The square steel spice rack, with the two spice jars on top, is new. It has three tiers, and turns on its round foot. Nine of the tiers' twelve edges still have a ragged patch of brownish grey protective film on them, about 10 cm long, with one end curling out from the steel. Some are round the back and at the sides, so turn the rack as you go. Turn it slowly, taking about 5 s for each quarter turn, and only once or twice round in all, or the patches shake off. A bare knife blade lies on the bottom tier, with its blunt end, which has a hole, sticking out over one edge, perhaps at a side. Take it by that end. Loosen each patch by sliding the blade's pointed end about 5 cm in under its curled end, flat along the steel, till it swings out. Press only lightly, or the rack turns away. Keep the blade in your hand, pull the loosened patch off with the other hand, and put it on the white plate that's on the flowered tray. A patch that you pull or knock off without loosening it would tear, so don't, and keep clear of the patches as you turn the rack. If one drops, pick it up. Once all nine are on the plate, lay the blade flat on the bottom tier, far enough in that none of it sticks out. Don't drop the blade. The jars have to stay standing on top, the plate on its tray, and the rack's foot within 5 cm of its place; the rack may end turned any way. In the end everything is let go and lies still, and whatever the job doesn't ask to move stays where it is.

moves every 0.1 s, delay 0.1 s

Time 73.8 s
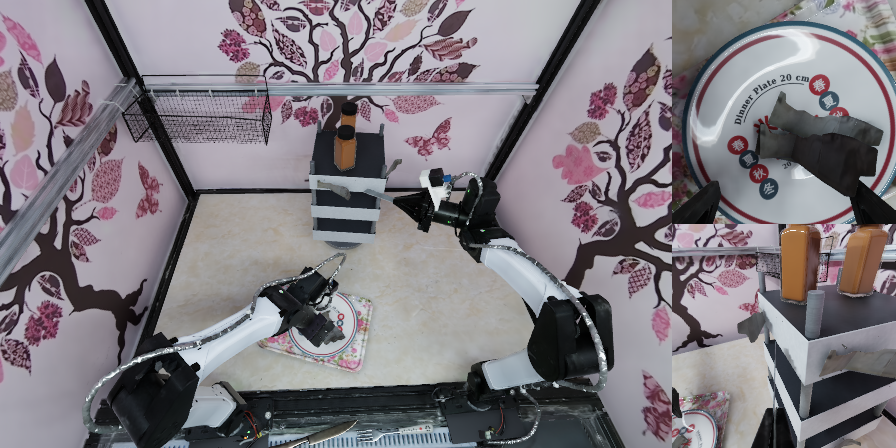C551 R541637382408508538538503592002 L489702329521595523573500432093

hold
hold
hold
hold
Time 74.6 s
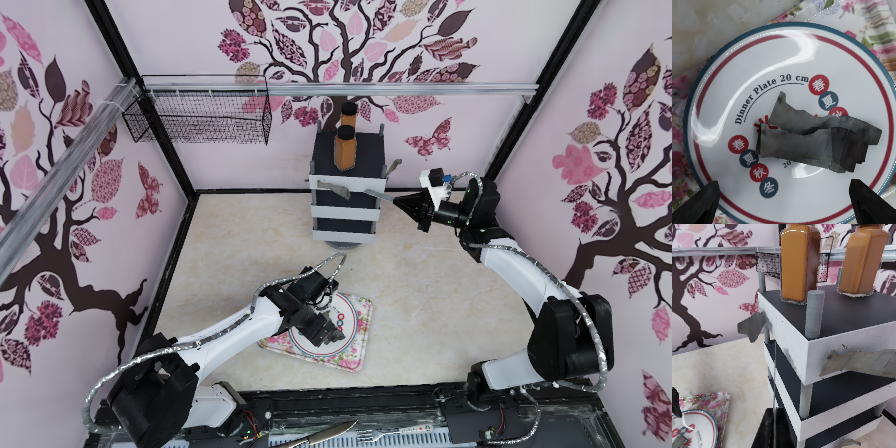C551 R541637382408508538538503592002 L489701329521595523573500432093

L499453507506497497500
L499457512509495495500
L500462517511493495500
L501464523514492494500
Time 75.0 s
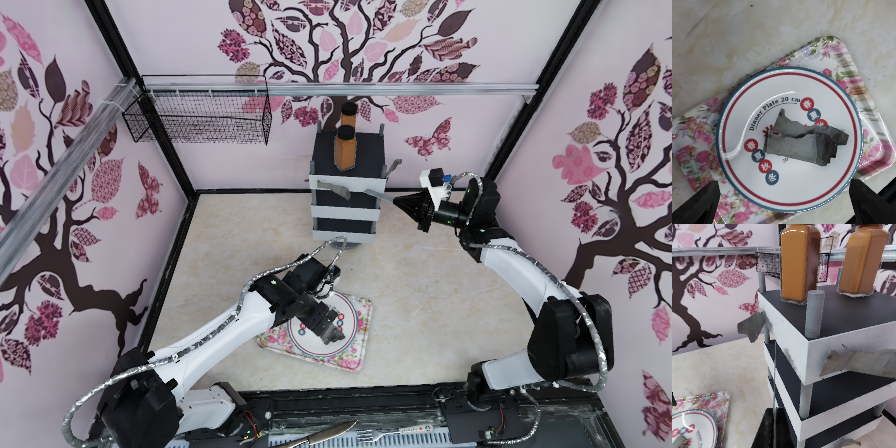C551 R541637382408508538538503592002 L492686332527592530574500433093

L502462529518490492500
L502469526516491493500
L503466531519490491500
L505462535521489490500
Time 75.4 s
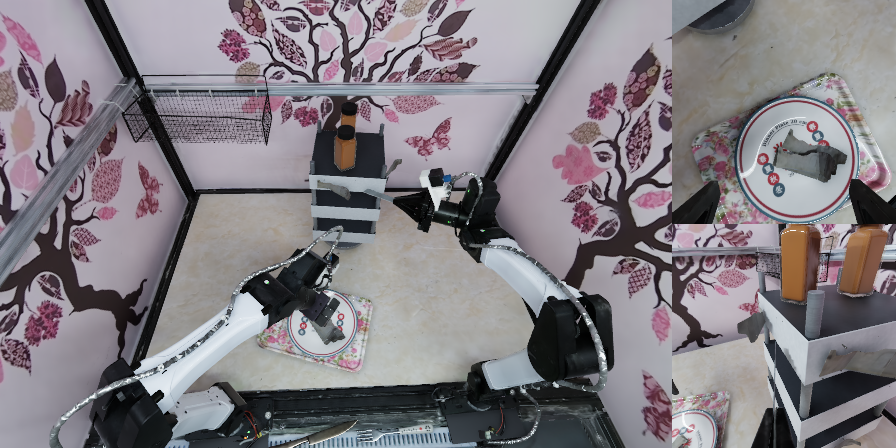C551 R541637382408508538538503592002 L493679337530586542578503438093

L507458540523488489500
L508456543525487488500
L508455545526487488500
L509454545526487487500
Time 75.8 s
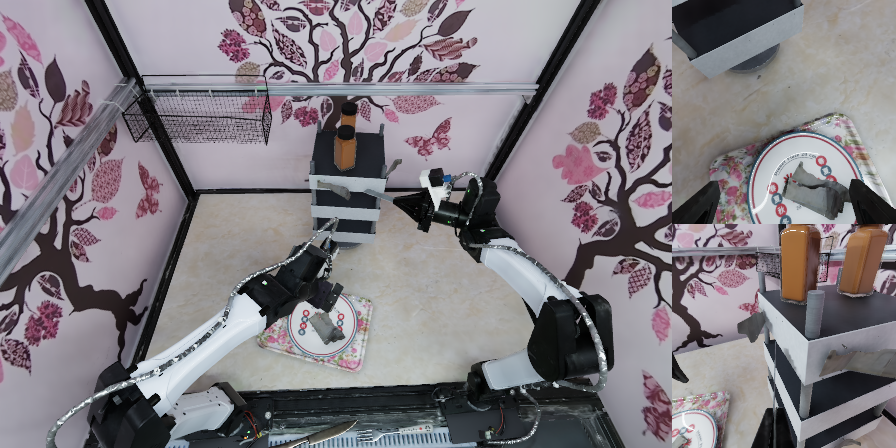C551 R541637382408508538538503592002 L495671346532574558584506446093

L508453545526487487500
L508453545526486487500
R498503504 L507452544526486487500
R497506508499500500499 L507450543527486486500
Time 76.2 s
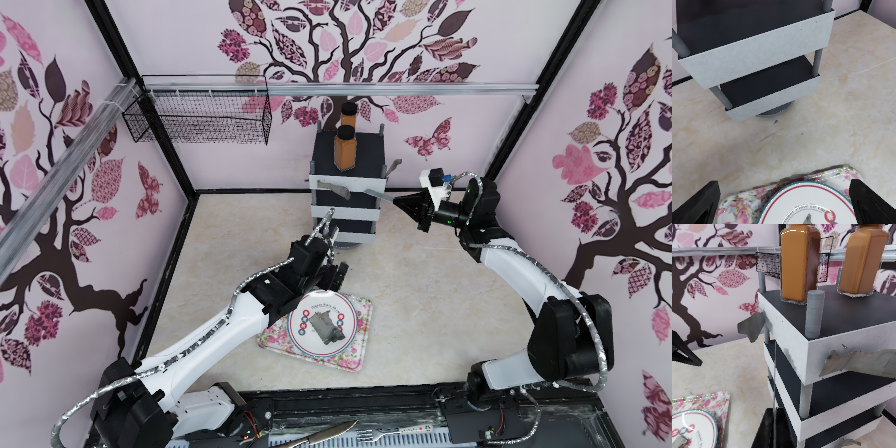C551 R541637383408508538538503592002 L498661358532557576590507456093

R493505510499499500499 L507447541528487485500
R490501510500498500499 L507446540528487485500
R487496506502497500499 L508448542526488486500
R487494505502497500499 L508450544525488486500
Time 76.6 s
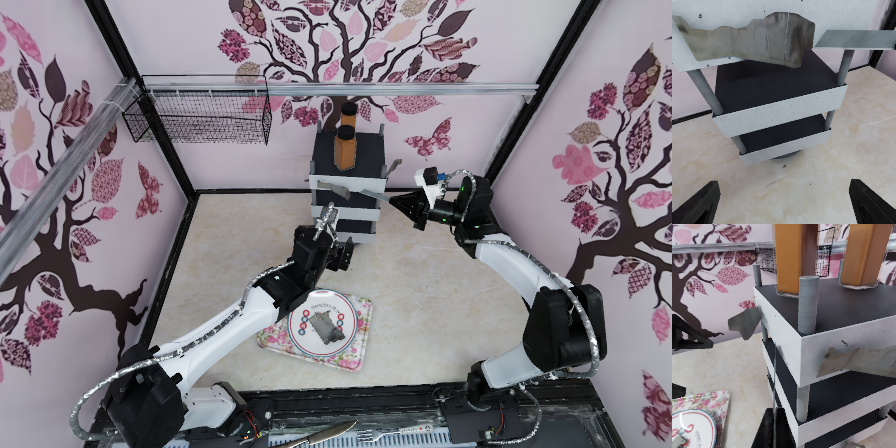C551 R538639385407509536536505593002 L501651369529536589594506467093

R492496504 L504459532520491489500
R491498504501499500499 L501465530515494491500
R489501504500498500499 L499469531512495494500
R486502505 L498474527510496495500
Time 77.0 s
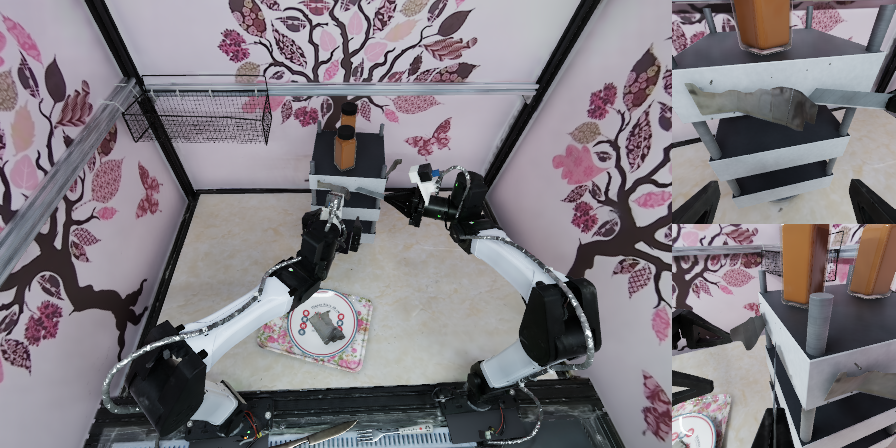C551 R535638386406509533533504594002 L505644378526521594596501473093

R485503505500497500499 L497483518507497497500
R485501504500497500499 L497488508505498499500
R484499504501497500499 L497488506505499499500
R483498502501497500499 L497489506505499499500
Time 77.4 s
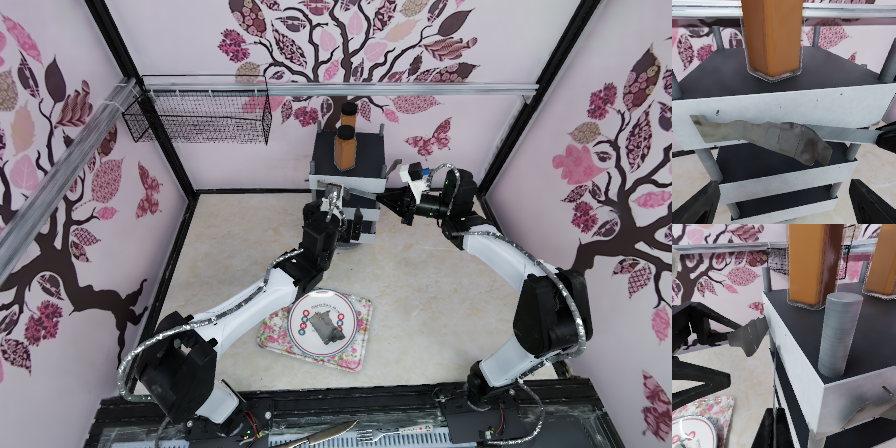C551 R530639387405509529529505596002 L505641382525517595597500475093

R483498502501497500499 L497490505504499500500
R486495498502497500499 L497492505503499500500
R490493496502498500499 L498495503
R495494496 L499497502
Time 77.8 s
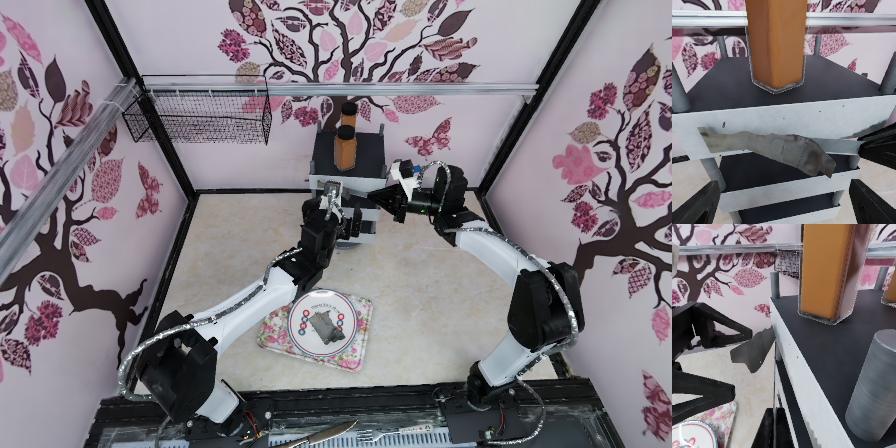C551 R524638387403508525525503597002 L505639384524514596597500476093

R497494495502499500499
R499494493
R499493491
R499493491
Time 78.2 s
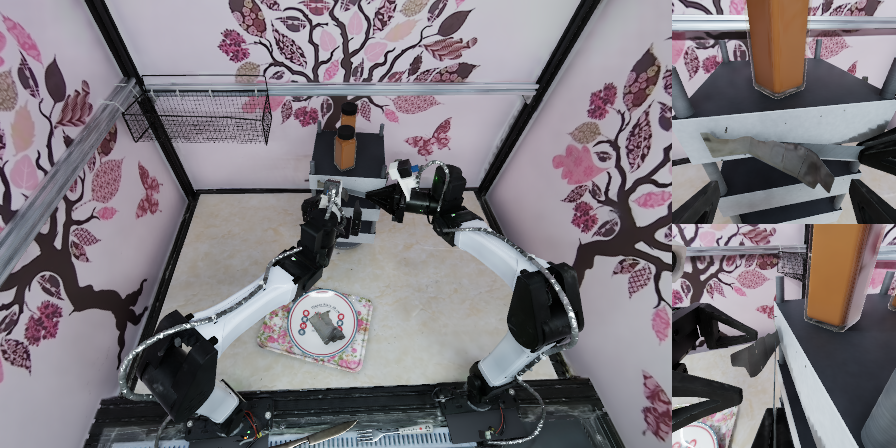C551 R523637387403508524524503597002 L505638384524513596597500476093

R499495491
R499498491501499500499
R499501490
R500501491
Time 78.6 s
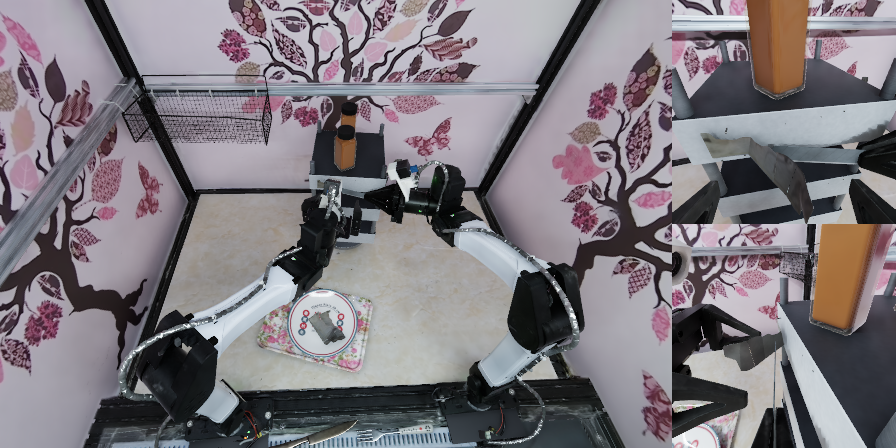C551 R522637386403508523523503597002 L505638384524513596597500476093

R500501492
R501499493
R501499493
R501499493
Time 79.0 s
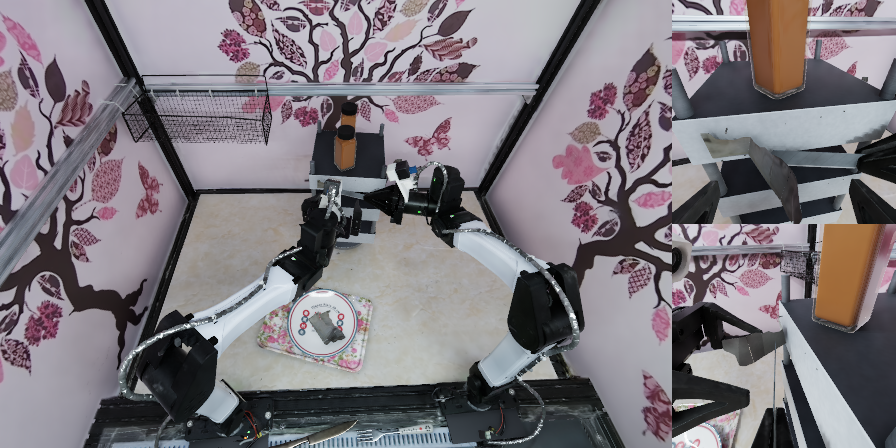C551 R522637386403509523523503597002 L505638384524513596597500476093

R501499493
R501498494
R501497496
R500498498
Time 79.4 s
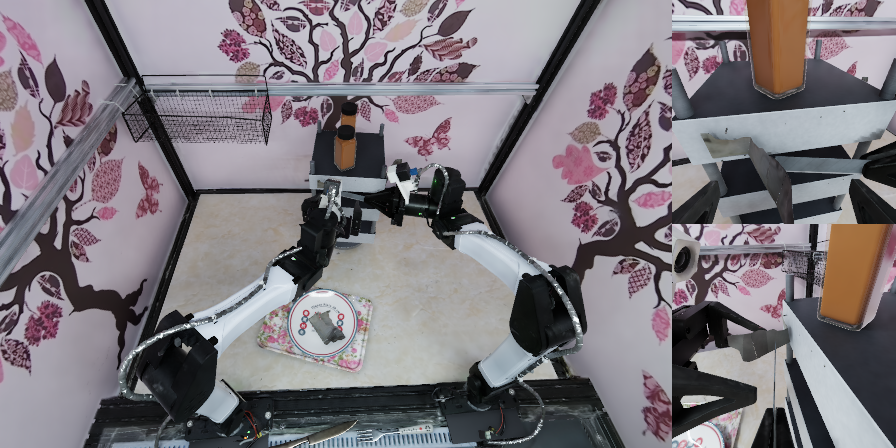C551 R522637384403508522523503597002 L505638384524513596597500476093

hold
hold
hold
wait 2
L495496499501500499460
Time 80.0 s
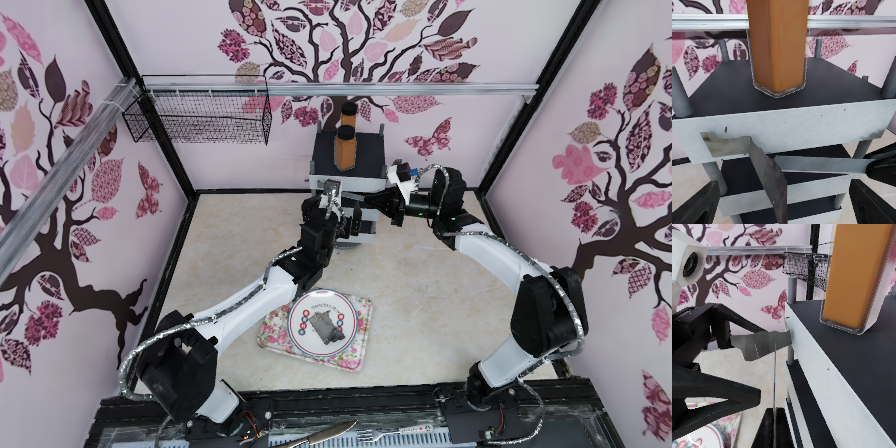C551 R522637383403508522523502597002 L505639384524514596597500476093

L491493499502500499460
L487493499502500499460
L486493498502501499460
L485494497502501499460
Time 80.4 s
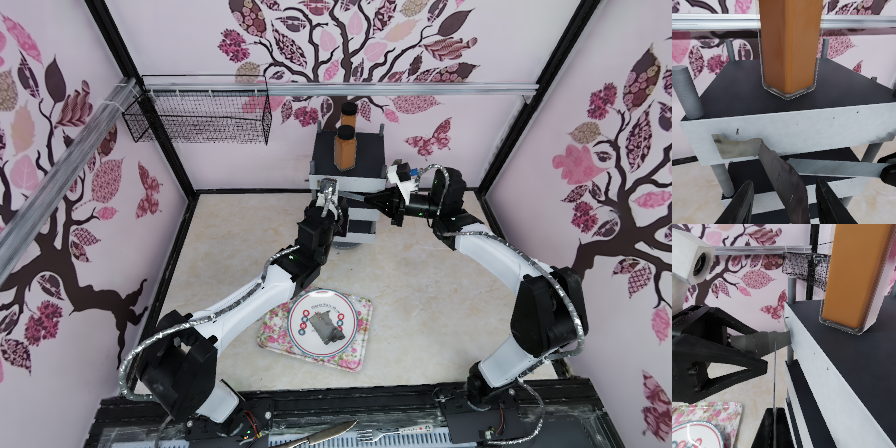C551 R522637384403508523523502597002 L502638385522514596597500477035

L485496496501501499476
L490499494501501500493
L494500494501501500494
R515498497 L495500493501501500495
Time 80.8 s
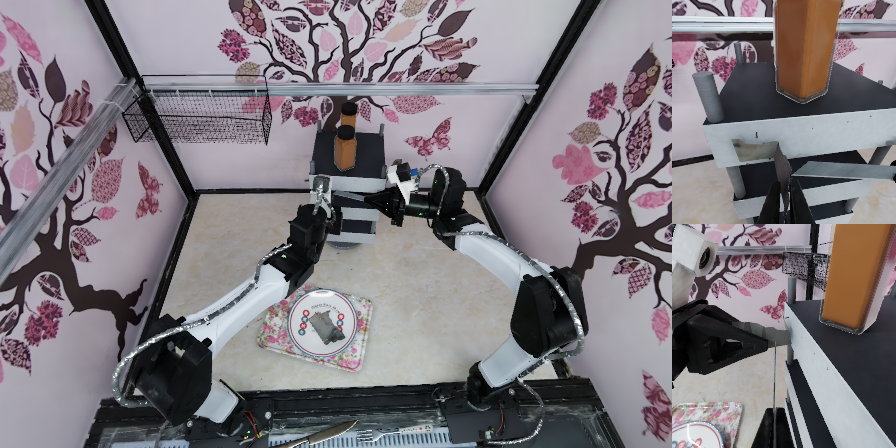C551 R522637384403508523523502597002 L499637386523513596597499477007

R529496494 L495499493
R539493491501500500499 L495499492
R546492490 L495500485
R544496488500499500499 L495501477499501501495
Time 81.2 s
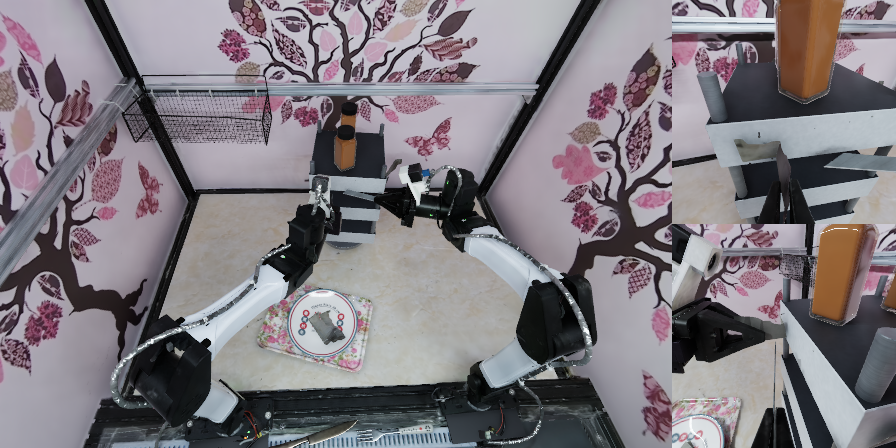C551 R530635383404507525525500597002 L498637386523513596597499477006

R541501488 L496502472
R541503489497498500499 L497506469494504504495
R542502489496498500499 L498514466490505506495
R541501489496497500499 L497521466486506508495
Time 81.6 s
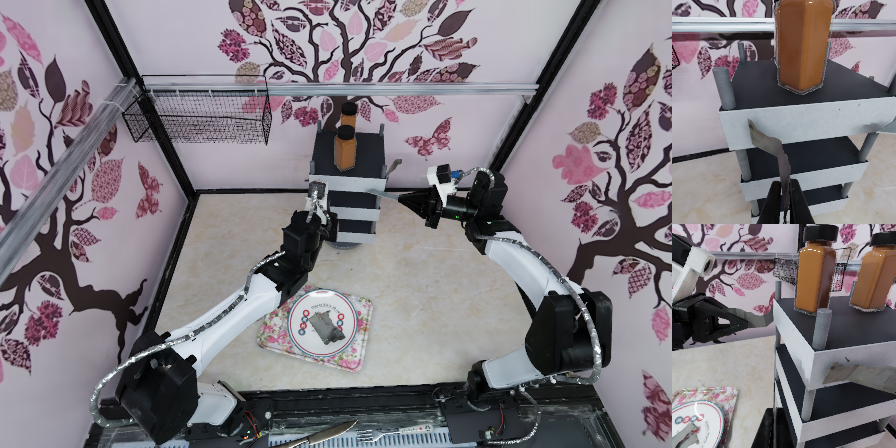C551 R545633381404507528528499596002 L497637379524515596597500475006

R528502490496497500499 L498530462482508510495
R516503491496496500499 L498538459479510512495
R506500493497496501499 L499533467483508509495
R505498494498496501499 L498535467482509509495
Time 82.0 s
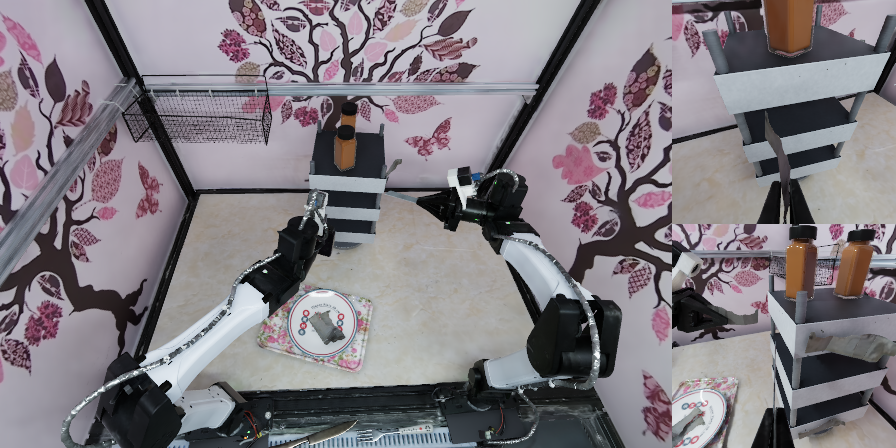C551 R554635380405508529529501596002 L495641370528531591595504469006

R507496495499497501499 L498539465481509509495
R508496496 L496544462479511511495
R509495497 L495545460478511511495
R507495497 L496537468483509509495
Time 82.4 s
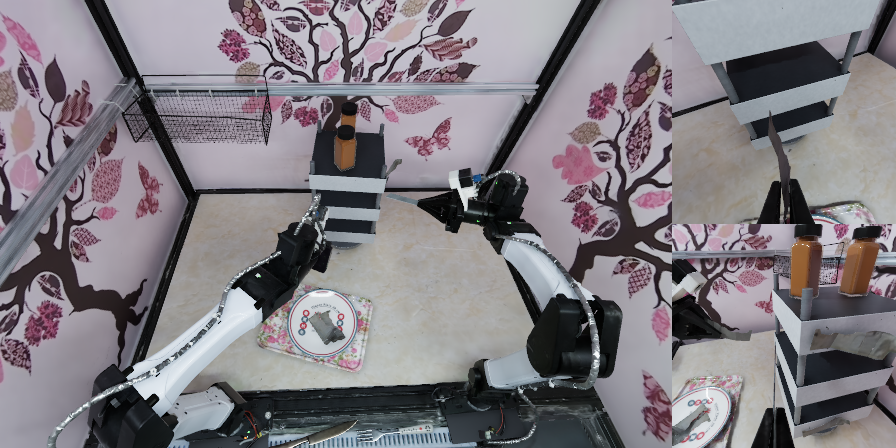C551 R555635379404508527527502596002 L494650362531548582592507461006

R507494497 L495540469482509509495
R508493497 L495542468482509510495
R507493498 L495537472484508509495
R508493498 L494540470483509510495
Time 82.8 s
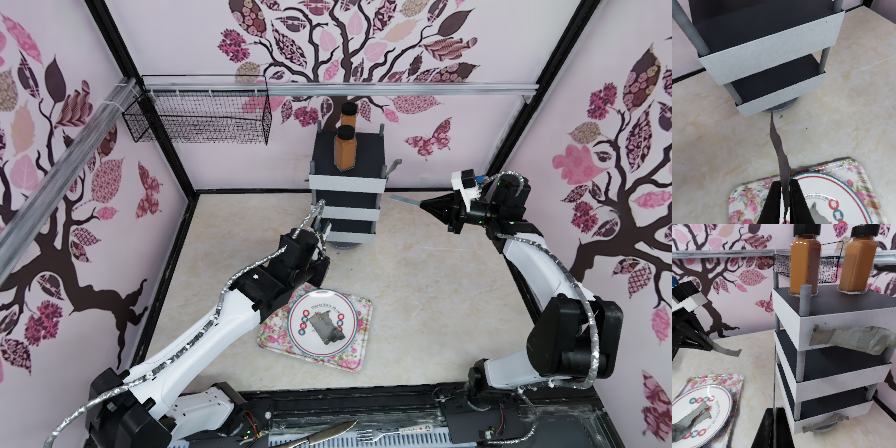C551 R557636378404508527527502596002 L493660355532564570588506454006

R508493497499499501499 L493543468481510511495
R507493498 L494538472484509510495
R507493498 L493542469482509511495
R508492497 L491545466480510511495
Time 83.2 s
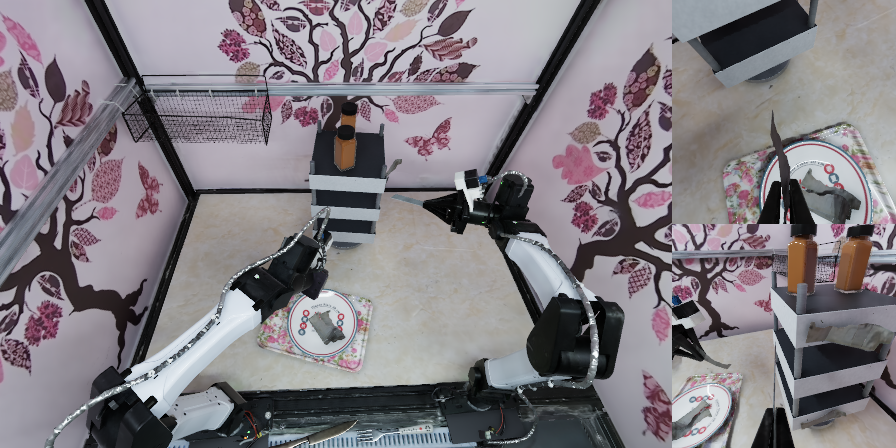C551 R558636378404508528528503596002 L492668348531575558584506447006

R507492497 L492538471484508509495
R508492497 L491540469482509510495
R508492496 L490541467481509510495
R509492496 L493548466480510511495
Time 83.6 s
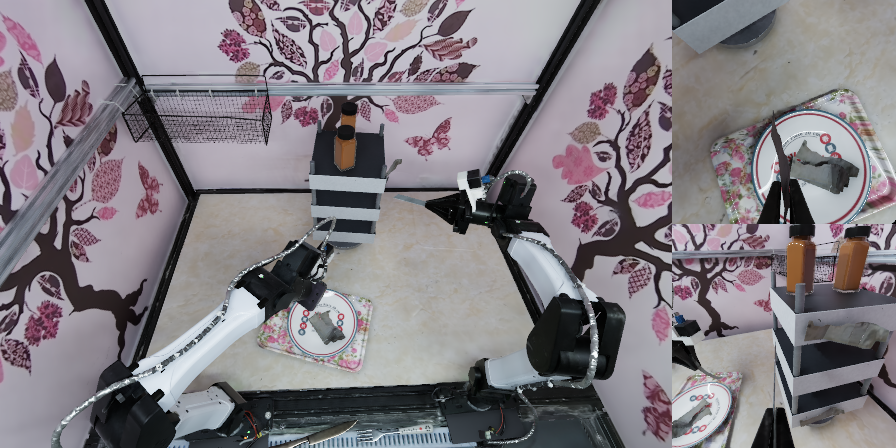C551 R560635378404508528528502596002 L490677342528585544580504440006

R508492497 L495551466481509510495
R507493497 L498548469484508509495
R505494497 L498533476489506506495
R505494497 L503526482493505503495
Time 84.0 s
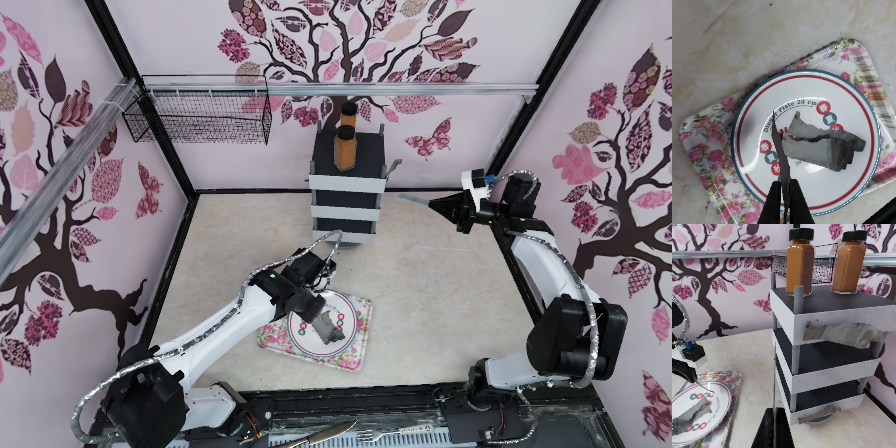C551 R562634378404508528528502596002 L489689335523593528576501435006

R505495497 L506522487496503502495
R505494498 L508524489497503501495
R505493498 L508523491497502501495
R504493498 L505519493
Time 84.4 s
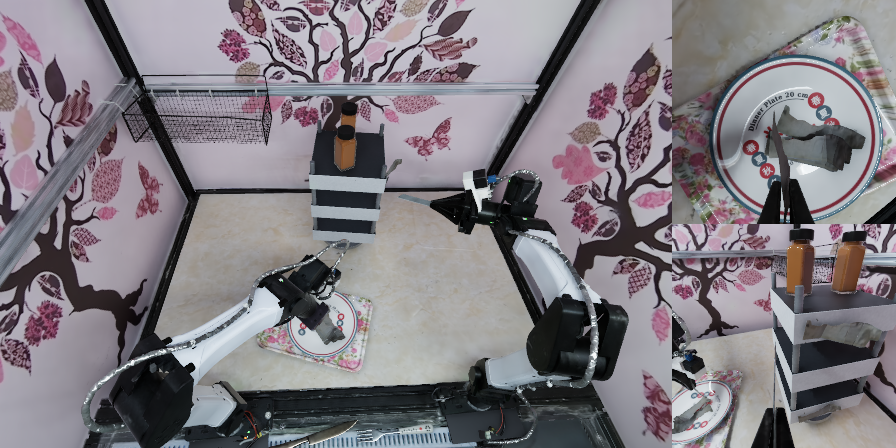C551 R562634377404508528528502596002 L491695333522594524574501432006

R504494498 L505516493
R504495499 L504516492
R505495499 L503516492
R505494499 L502517492
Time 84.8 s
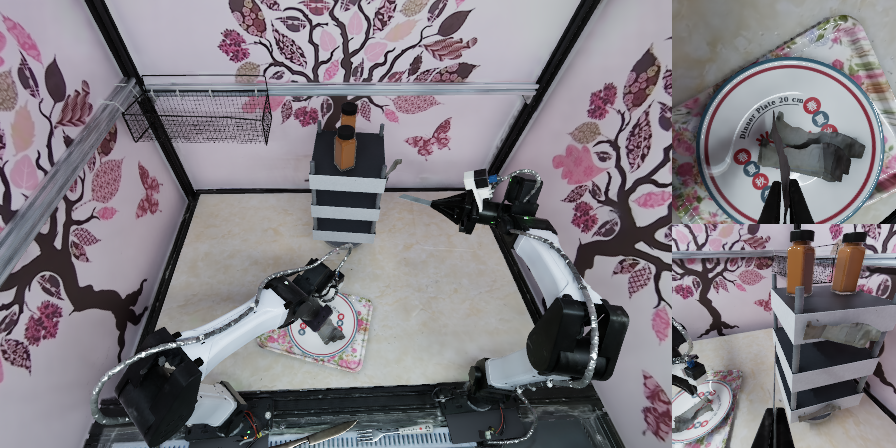C551 R563634377404508528528501596002 L493697333523594524573500432006

R504495499 L501515493
R503495499 L500513493
R503496499 L498510493
R503496499 L497509492
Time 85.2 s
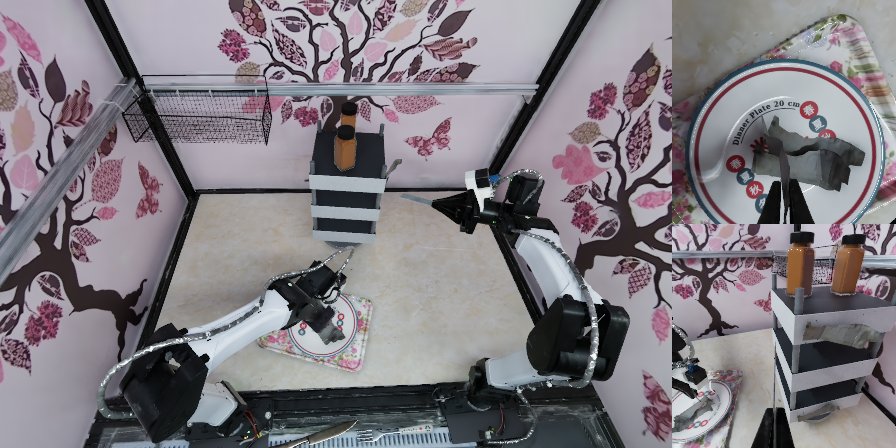C551 R563633377404508528528501596002 L495699333523594524573500432006

R503497500 L497509491
L496509491
L497507493
L498503496
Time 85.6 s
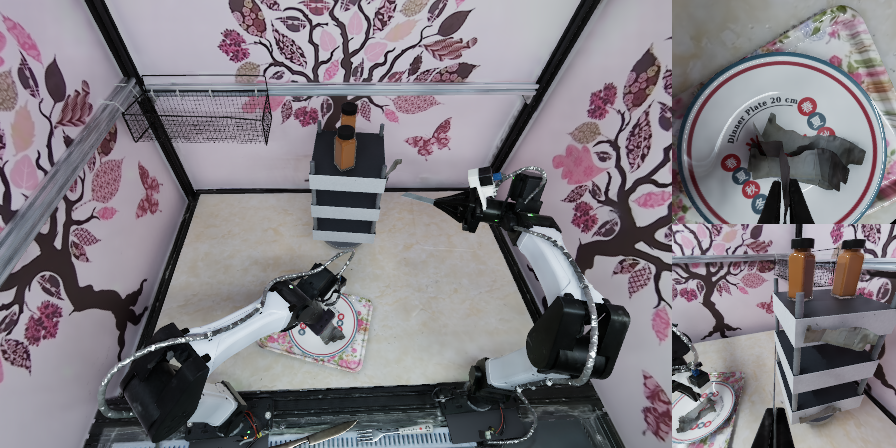C551 R564632377404507526527503596002 L494701331522595523573499432006

L499501498
L499501499
hold
hold
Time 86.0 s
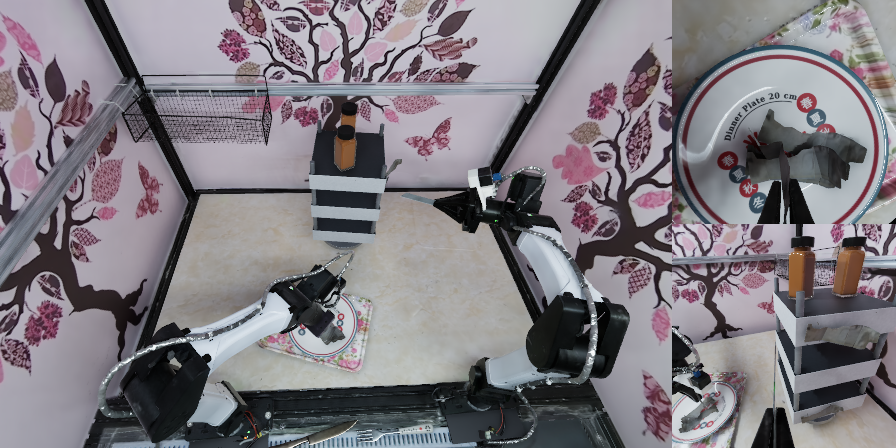C551 R564633377404507526526503596002 L494702331522595522573499432006

hold
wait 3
L499500500501500500540
L499500500501500500540
L499499500501500500532
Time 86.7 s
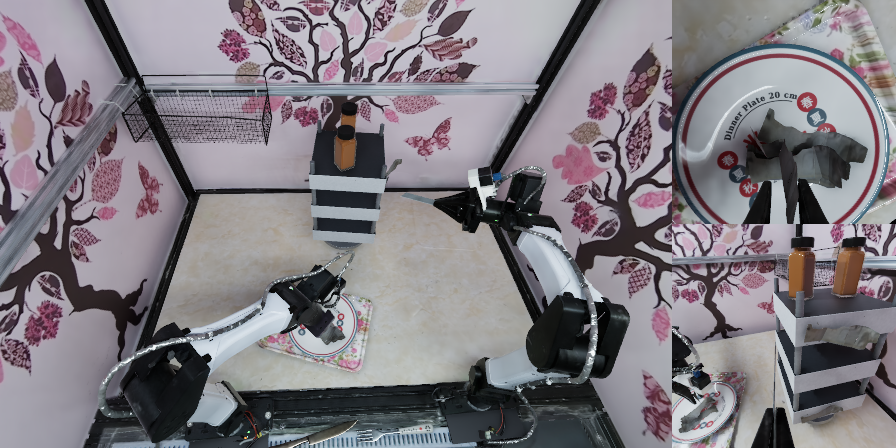C551 R564632377404507526526503596002 L494702330522595522573499432031

L501497501501500499507
L502497501
L502497501
L501497501
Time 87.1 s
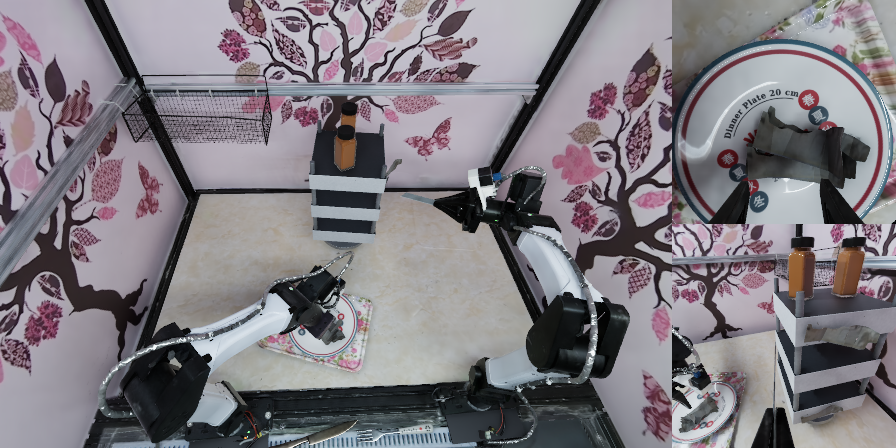C551 R564632377404507526526503596002 L494702330521595522573499432050

L501498501
hold
hold
L500480501500499501500
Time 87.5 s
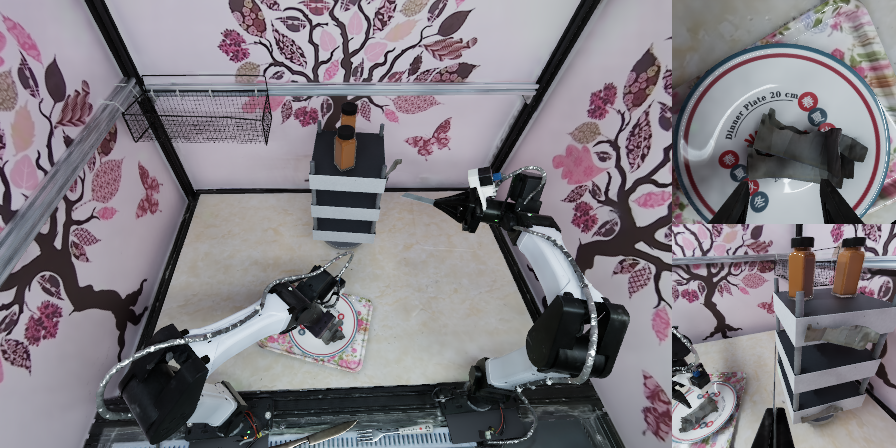C551 R564632377404507526526503596002 L494702330522595523573499432050

L499460502501497501500
L508455514508492500500
L515461523513488499500
L509483516509489501500
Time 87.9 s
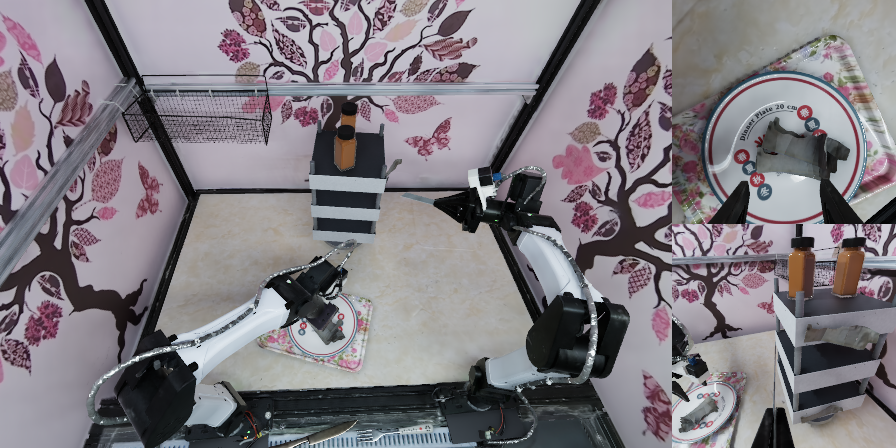C551 R564632377404507526526503596002 L497691333523593529576502435050

L509493520510487501500
L513496527514484500500
L521494534518483498500
L524491538521482496500
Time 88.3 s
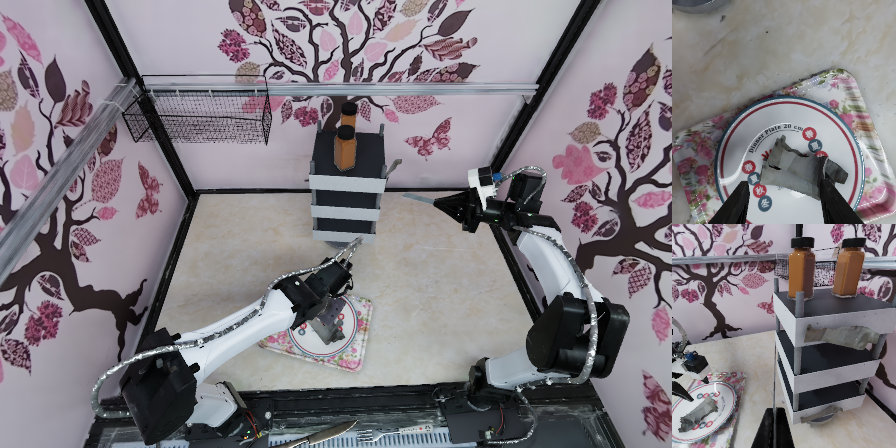C551 R564632377404507526526503596002 L500689337519589541582509443050

L523489541522480495500
L523487541523480495500
L523487541524480495500
L523487540524480495500
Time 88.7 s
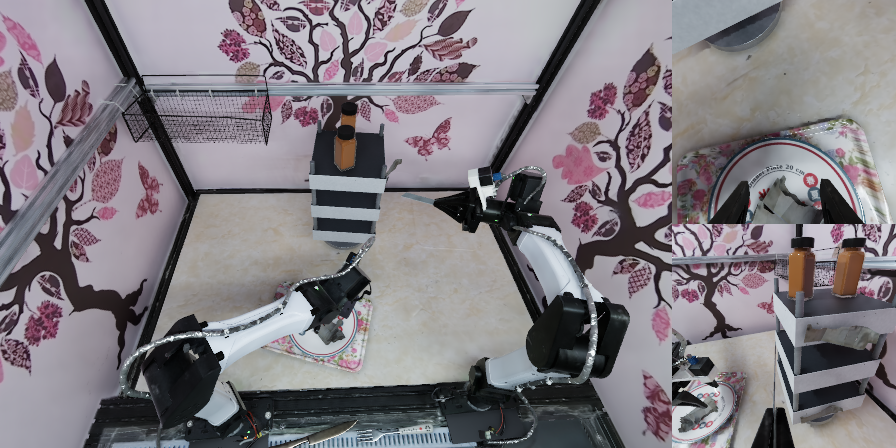C551 R564632377404507526526503596002 L507688346513580559590516459050

L522486540524480495500
L522486539524480495500
L521486538524480495500
L520486537524480495500
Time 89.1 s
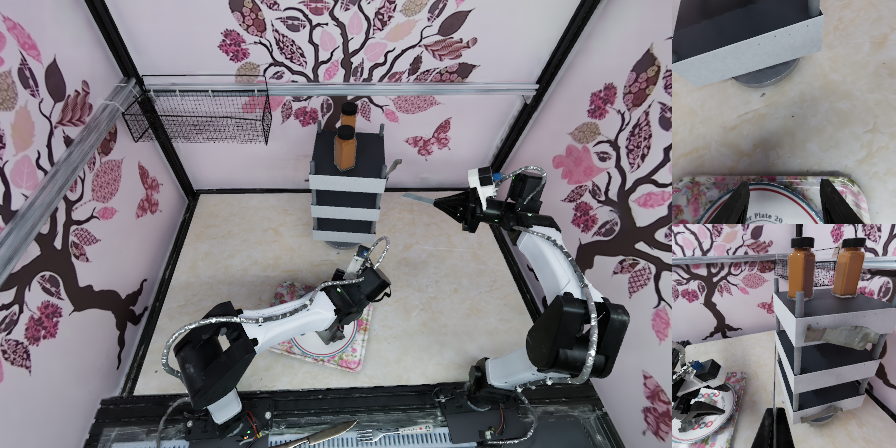C551 R564632377404507526526503596002 L514687356504565576595520477050

L519487536524480495500
L518487535524480495500
L518488533524480496500
L518488532524480496500
